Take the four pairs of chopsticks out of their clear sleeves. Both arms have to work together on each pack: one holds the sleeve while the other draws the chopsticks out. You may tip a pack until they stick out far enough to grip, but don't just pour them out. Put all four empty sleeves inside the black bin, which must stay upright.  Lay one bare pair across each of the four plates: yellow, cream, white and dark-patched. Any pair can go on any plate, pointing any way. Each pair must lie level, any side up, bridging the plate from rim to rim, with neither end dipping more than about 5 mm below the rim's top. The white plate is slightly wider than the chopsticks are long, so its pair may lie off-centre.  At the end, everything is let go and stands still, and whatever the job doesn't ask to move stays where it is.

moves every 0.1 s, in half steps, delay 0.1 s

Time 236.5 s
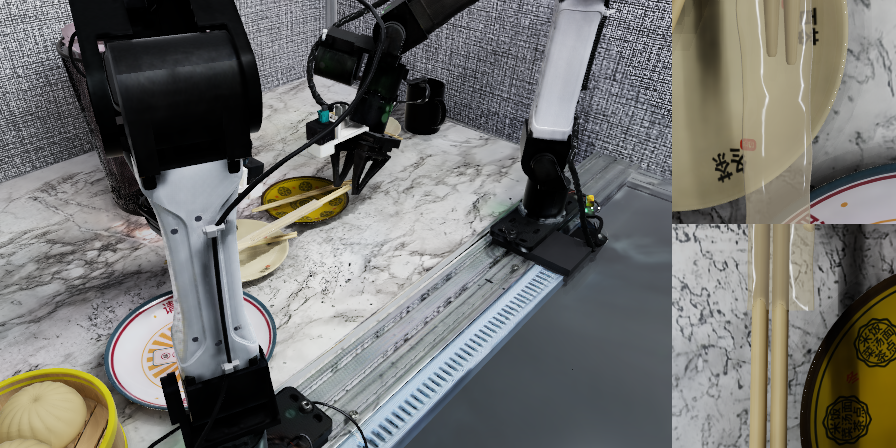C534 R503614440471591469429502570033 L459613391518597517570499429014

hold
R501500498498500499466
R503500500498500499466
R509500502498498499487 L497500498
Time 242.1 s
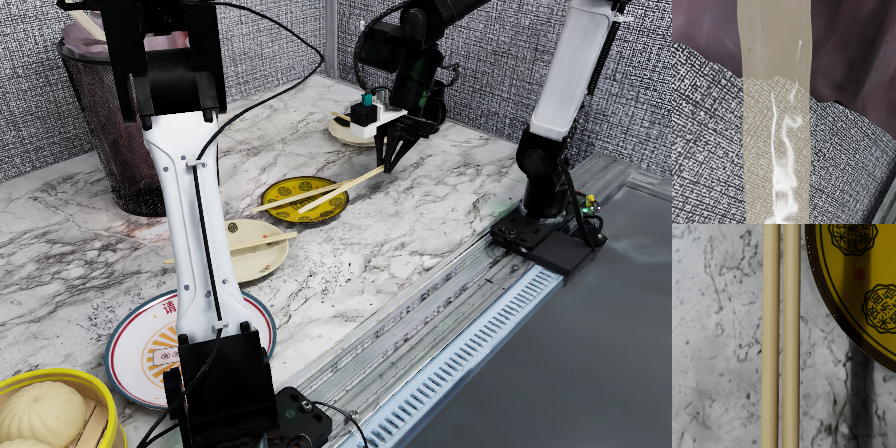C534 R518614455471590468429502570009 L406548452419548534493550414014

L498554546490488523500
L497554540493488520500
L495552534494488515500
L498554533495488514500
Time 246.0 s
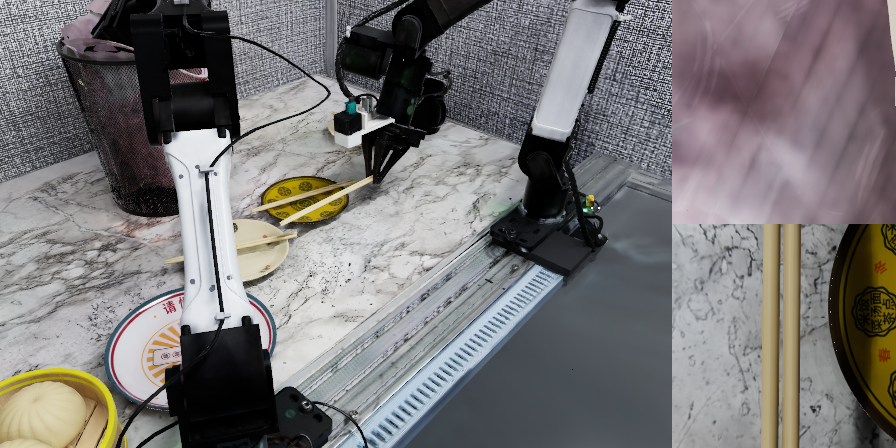C534 R512613444473590467431506572009 L407563463411539524493541409034

R434482411504514501492 L468358399536486492500
R436486409504512498492 L459390362526480485500
R438490406504512498492 L458428339516478479500
R440490407504512501492 L465470334506480475500
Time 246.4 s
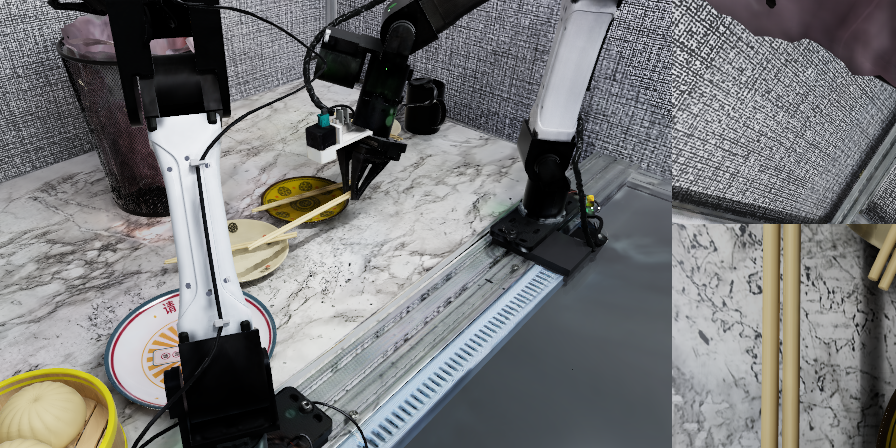C534 R503611427474591467430506571009 L402543448410537525501556417034

R440490407506512502492 L471494338503480472500
R441490406506512502492 L473512342500482473500
R439490404505510504492 L475522344499480474500
R440492403505510504492 L479532342496482475500
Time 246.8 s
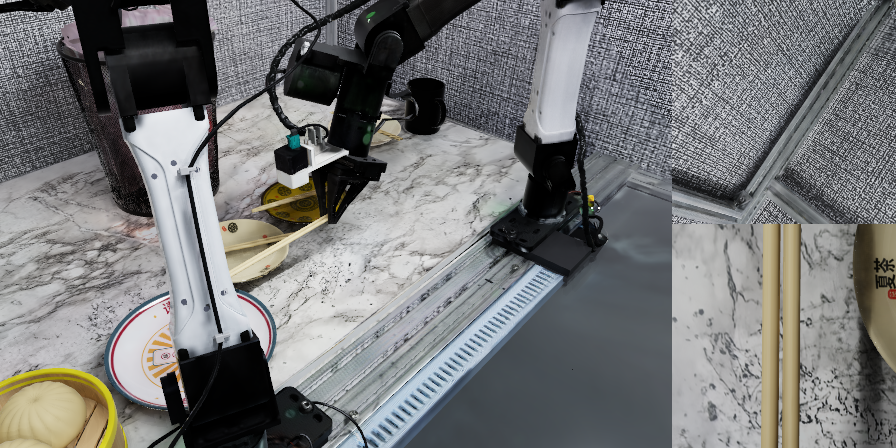C534 R495609410476591467429507570009 L396540421413547514517556419034

R442492404506510505492 L480534343498482476500
R443492402505510506492 L484536345498482476500
R449492404505508506492 L484538345498482476500
R457494418504506505492 L487538360498482479500
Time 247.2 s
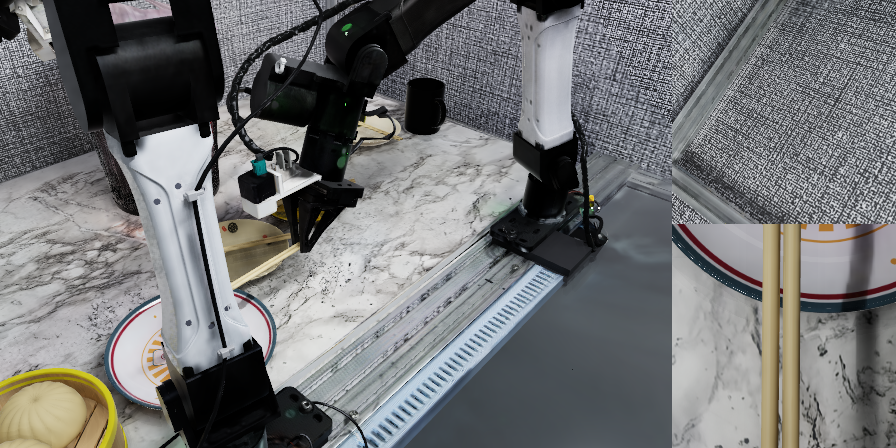C534 R486608392475591468429505570009 L392544394418557502534552421034

R461496428504504505492 L490540370497484480500
R473498450505504504492 L496532405496490485500
R479498462504502505492 L498526429496494489500
R490500480505502504492 L502516464496498492500
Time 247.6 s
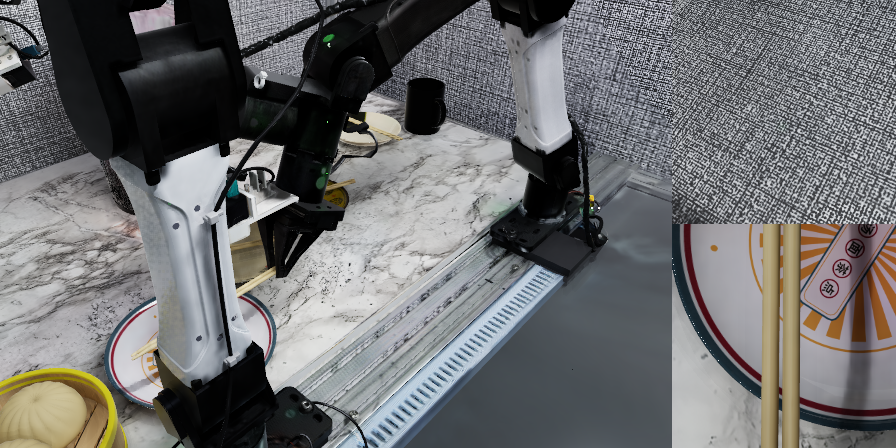C534 R481607380474591467428504569009 L389548374423563492547548426034

R493500492505502504492 L505512484496502495500
R496502499505504504492 L505508494
R496502499505504504492 L506508495
R496502499 L506508495
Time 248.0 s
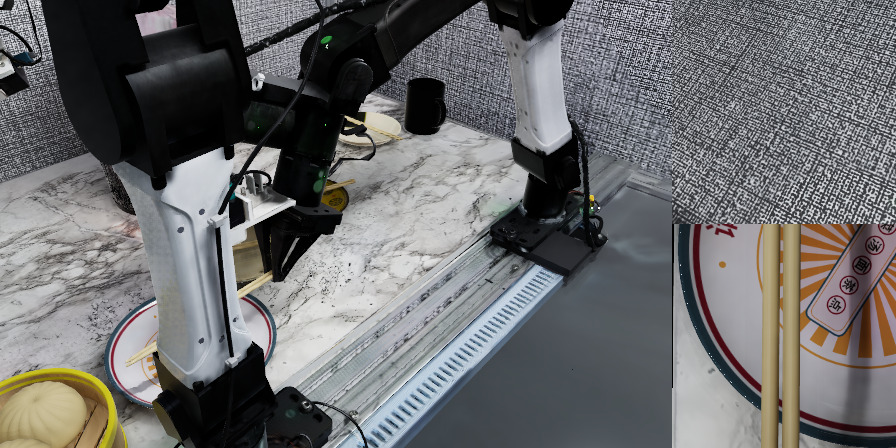C534 R480607378473591467428504569009 L389549371424564491548547426034

R495502496 L505506494
R495502496 L504504495
R497500498 L502500497
R496500499 L502500497
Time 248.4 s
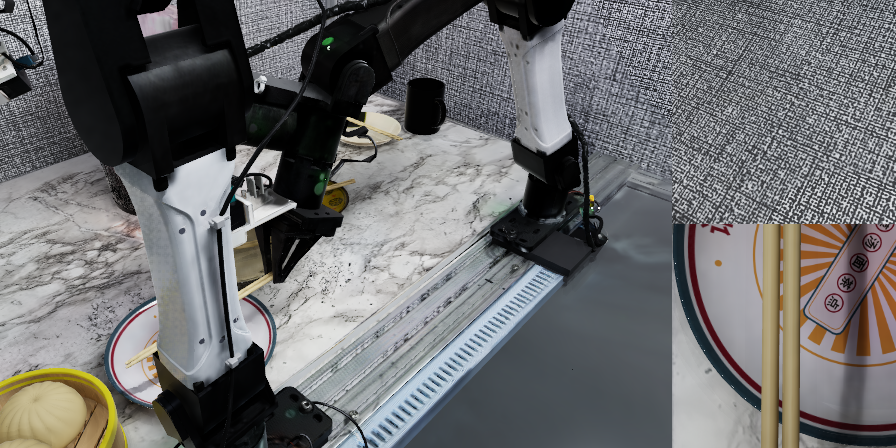C534 R480607378473591469428502570009 L389550371424565492548546425034

R496498499
R496498499
R497498498
hold
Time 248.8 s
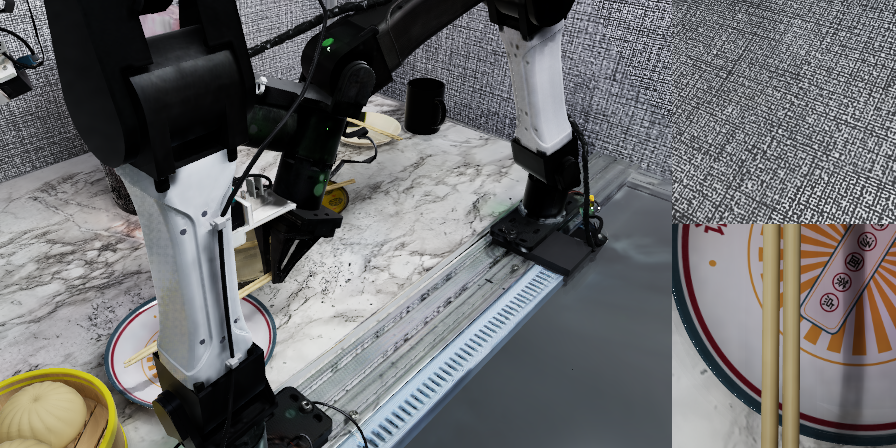C534 R480607378472591470429501570009 L389550371424565492548546425034

hold
hold
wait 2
R489512492496500505492
R479524484494500508492
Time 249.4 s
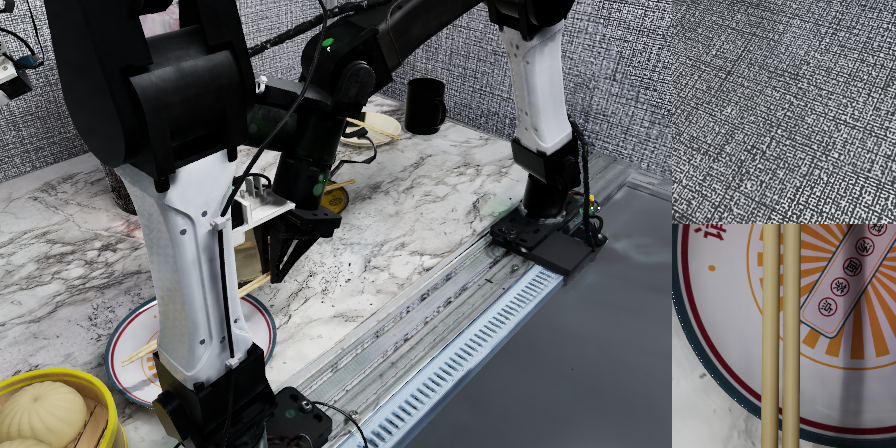C534 R479607378471591469429501570009 L389550371425565492548546425034

R485548486495500506492
R498572493
R516576505502498494492
R523564510504498491492
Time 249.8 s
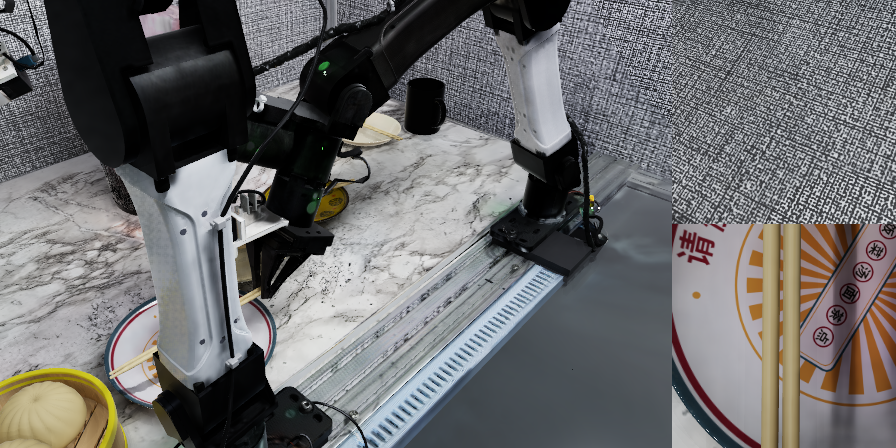C534 R477613376468589468429500570009 L389550370425565492548546425034

R518536506503498492492
R512518504
R510514503
R512514504
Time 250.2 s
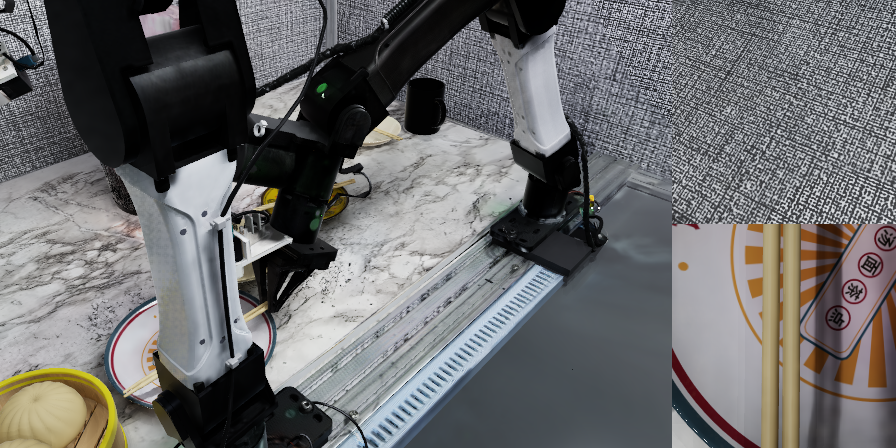C534 R478618377470590469429501570009 L389550370425565492548546425034

R512514504
R512514504
R512512504
R510510503
R507506500
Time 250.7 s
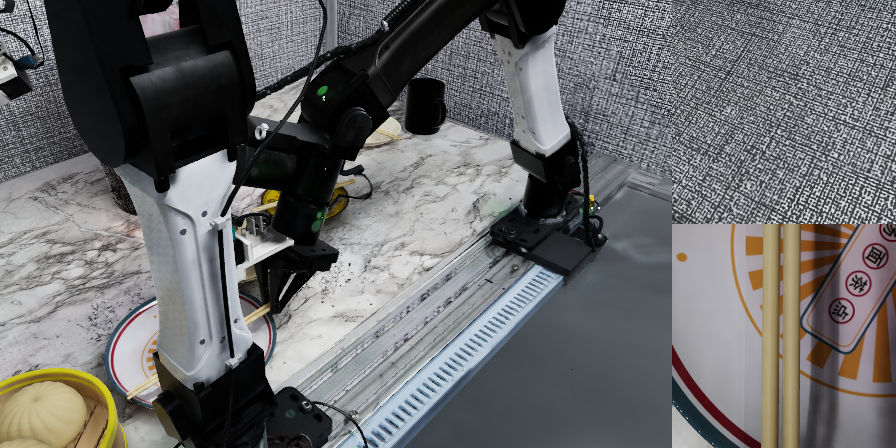C534 R479619377471591469429501570009 L389550370425565492548546425034

R504502498
R501500498
hold
R501500498500500500516
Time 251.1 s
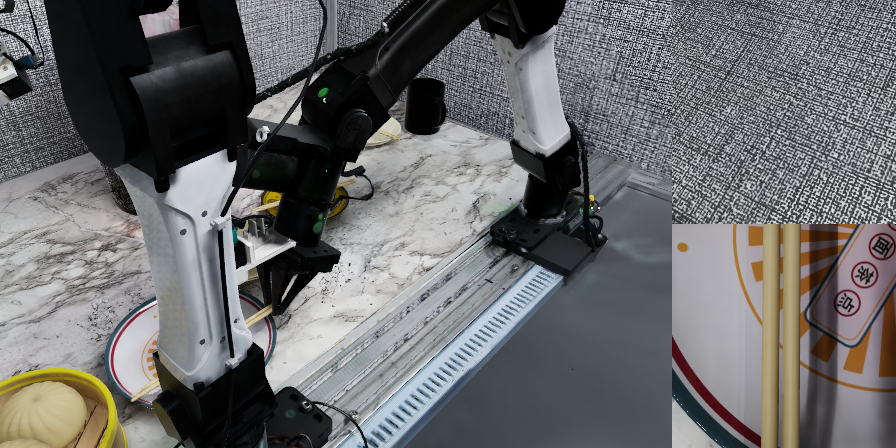C534 R479620377472591469429501570009 L389550370425565492548546425034

R501500498500500500516
R504502501501500498513
R508504503502500497500
R516490509502500494500
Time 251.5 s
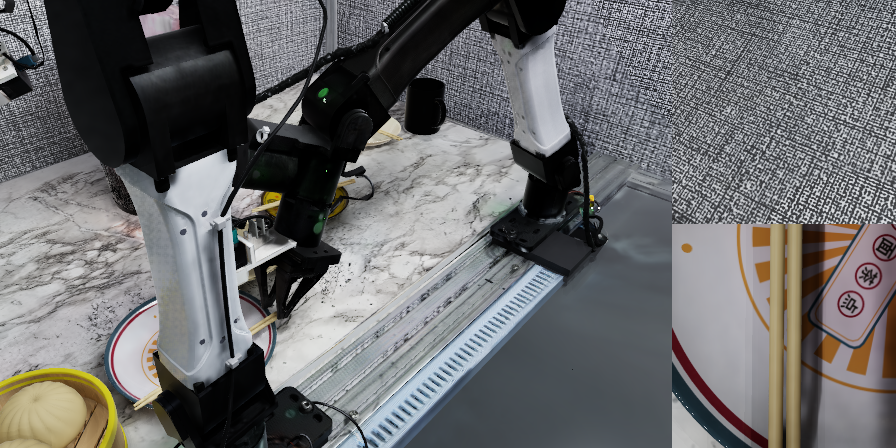C534 R479620377472591469429502570024 L389550370425565492548546425034

R524476515503500492500
R527458520503500492500
R526436522
R526412525501500498540
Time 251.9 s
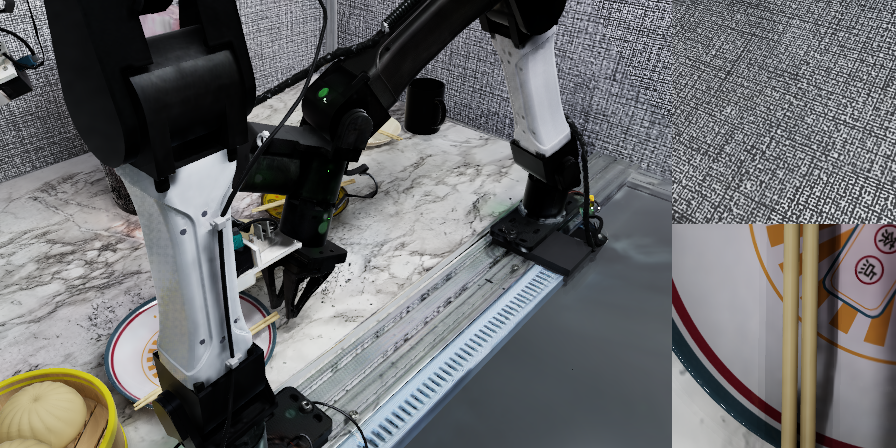C534 R483620379477593471428504570024 L389550370425565492548546425034

R526394529499500502540
R526382532498500503527
R526374535498500506507
R510384530496502509500
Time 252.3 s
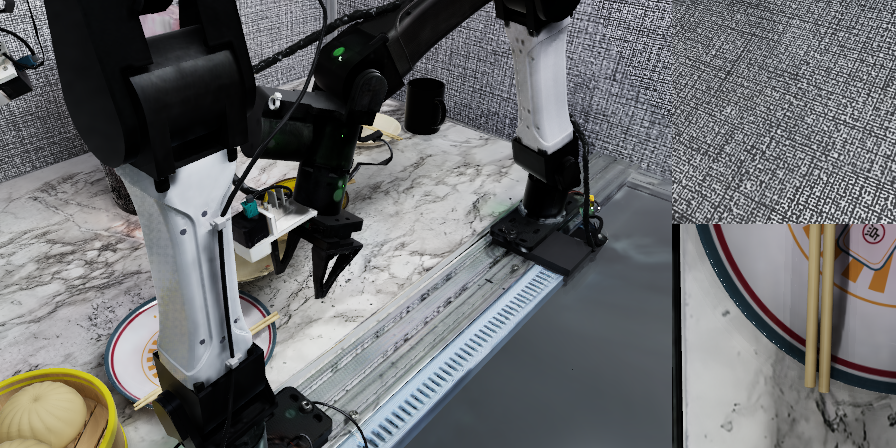C534 R488610381479593472428504569068 L389550370425565492548546425034

R496396522494502515500
R494428515494502511500
R496452512497502508500
R498460509498502506500
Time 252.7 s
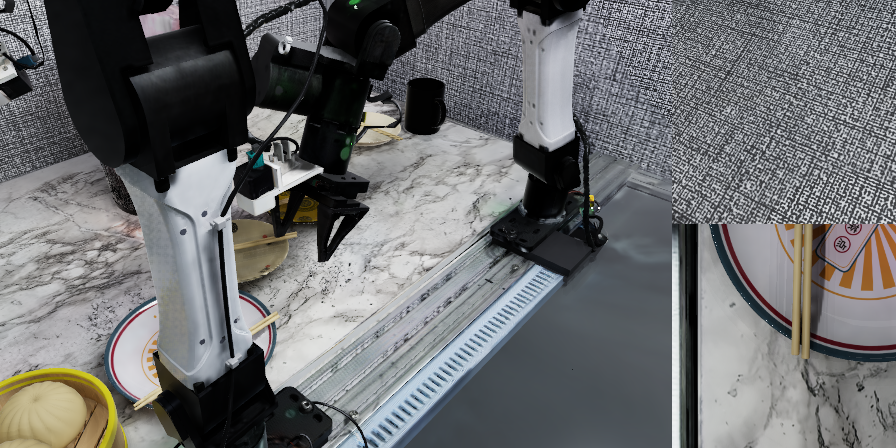C534 R488599384475592470428503569069 L389550370425565492548546425034

R497462508497502508500
R494460508497502508500
R494460508497502508500
R494462505497502508500
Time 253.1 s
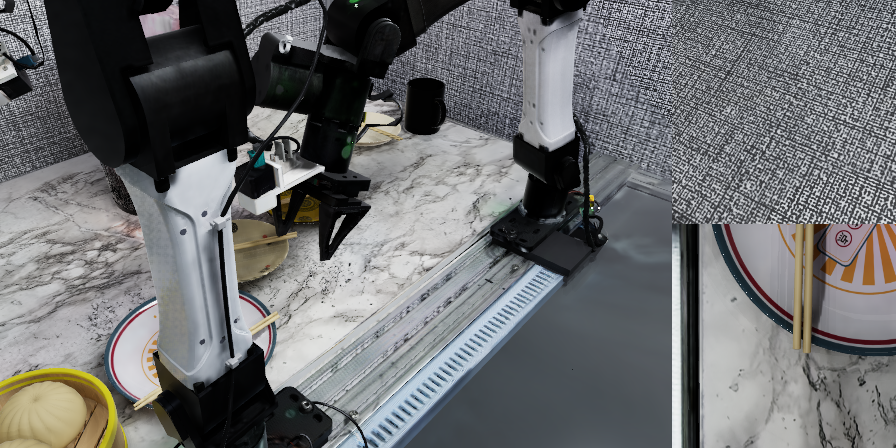C534 R488599384475592470428503569069 L389550370425565492548546425034

R495472504497500508500
R499488502
hold
R500508500
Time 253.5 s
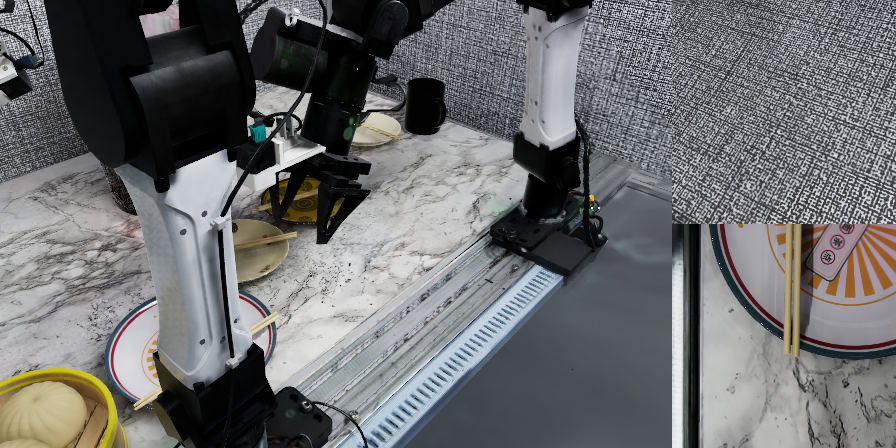C534 R488594384472591469428502569069 L389550370425565492548546425034

R500508500
R500508500
R500508500
R500508500
R500506500
R500506500
R500506500
R500506500
R500506500
R500506500
R500506500
R500506500
R500504500
R500504500
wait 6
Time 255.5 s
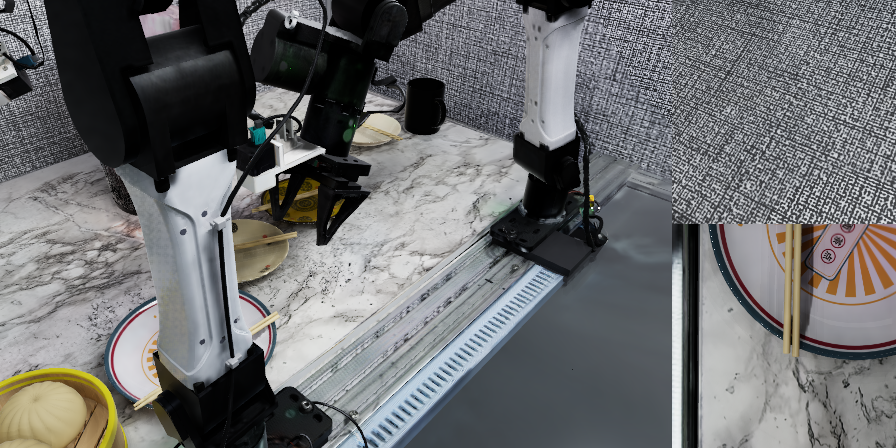C534 R488594384472591469428502569069 L389550370425565492548546425034

hold
hold
hold
hold
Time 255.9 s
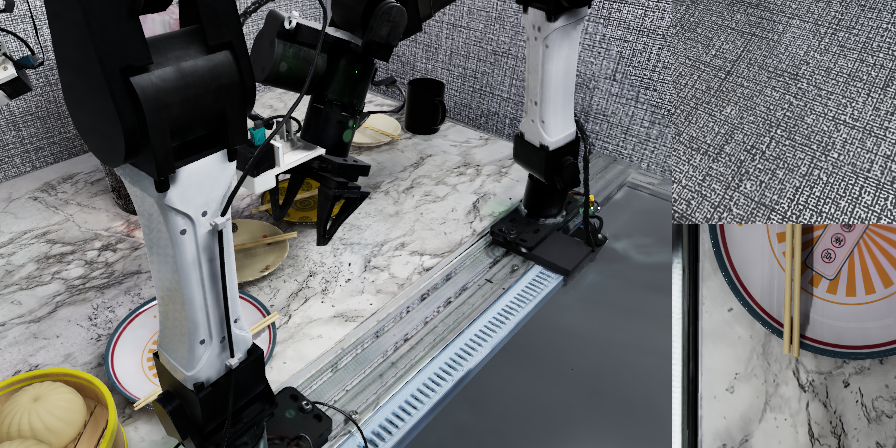C534 R488594384472591469428502569070 L389550370425565492548546425034

done
